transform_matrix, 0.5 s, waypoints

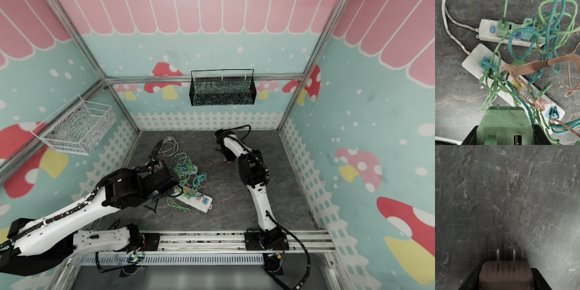R 462 -170 22, 13 -28 -95, -90 -44 1, 40. L 178 144 233, 50 3 -86, 25 -96 11, 40. Camera -58 -76 795, 63 0 -77, -1 -100 0
right matrix: 0.427 -0.896 0.125 0.462 -0.852 -0.445 -0.275 -0.170 0.302 0.011 -0.953 0.022; gripper: 0.040
left matrix: 0.829 0.246 0.503 0.178 0.268 -0.963 0.029 0.144 0.492 0.111 -0.864 0.233; gripper: 0.040

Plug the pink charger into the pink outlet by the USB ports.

right matrix: 0.425 -0.896 0.125 0.462 -0.853 -0.443 -0.276 -0.170 0.302 0.011 -0.953 0.022; gripper: 0.000
left matrix: 0.828 0.245 0.504 0.178 0.266 -0.963 0.031 0.144 0.493 0.109 -0.863 0.233; gripper: 0.000
